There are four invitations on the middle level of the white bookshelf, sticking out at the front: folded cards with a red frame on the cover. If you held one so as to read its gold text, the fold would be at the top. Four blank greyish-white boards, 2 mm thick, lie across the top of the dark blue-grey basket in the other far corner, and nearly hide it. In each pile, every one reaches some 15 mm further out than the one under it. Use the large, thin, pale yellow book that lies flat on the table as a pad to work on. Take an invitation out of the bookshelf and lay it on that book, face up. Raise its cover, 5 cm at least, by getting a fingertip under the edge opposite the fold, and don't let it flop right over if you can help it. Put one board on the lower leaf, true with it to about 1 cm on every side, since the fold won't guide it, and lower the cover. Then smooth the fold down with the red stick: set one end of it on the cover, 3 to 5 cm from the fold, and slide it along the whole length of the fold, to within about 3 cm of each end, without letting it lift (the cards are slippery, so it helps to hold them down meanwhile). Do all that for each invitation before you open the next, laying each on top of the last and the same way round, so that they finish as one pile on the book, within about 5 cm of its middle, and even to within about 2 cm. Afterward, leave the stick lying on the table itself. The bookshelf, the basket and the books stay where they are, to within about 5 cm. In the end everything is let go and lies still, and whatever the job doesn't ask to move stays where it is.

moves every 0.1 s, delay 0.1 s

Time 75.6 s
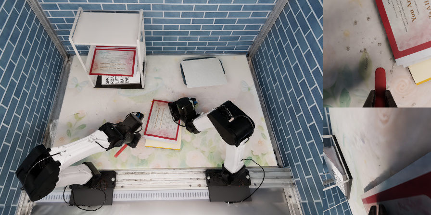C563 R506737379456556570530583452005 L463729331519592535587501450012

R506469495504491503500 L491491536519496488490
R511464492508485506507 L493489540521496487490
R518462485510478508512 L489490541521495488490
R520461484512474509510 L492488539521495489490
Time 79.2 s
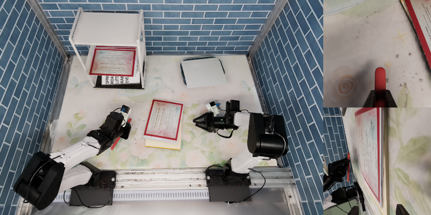C563 R537728348411543516543590491042 L454730347527575561592500460012

hold
hold
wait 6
L500507500502500499490
L500513500504500498490
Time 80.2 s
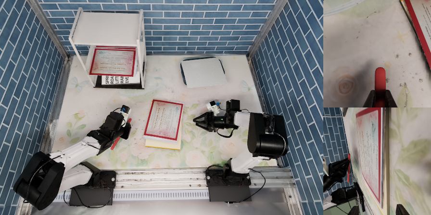C563 R537728349411543517543590492042 L454730347527574561592500460012

L499520500506500497490
L499525499507500497490
L501519502508500496490
L503512505510500495490
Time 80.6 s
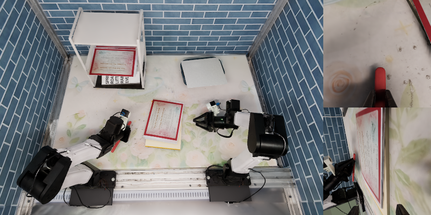C563 R537728349411543517543590492042 L453739345528573563592500460012

L504504508510500495490
L503501507509500496490
L501501503506500498490
L500500501504500499490
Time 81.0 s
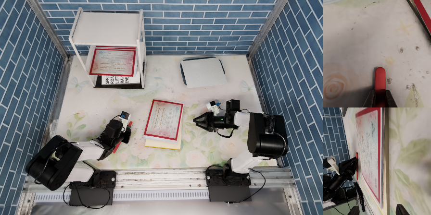C563 R538728349412544517543590492042 L454740347530568567592499460012

L499501500503499500523
L498502498502499501523
L497504497501499501517
L496505497
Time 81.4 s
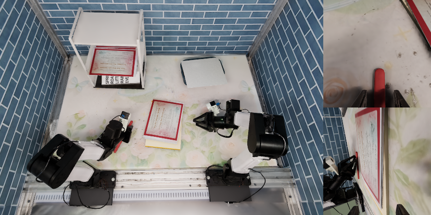C563 R538728349412544517543590492042 L454739348531565569591499459033

L497504499
L498502499
hold
hold
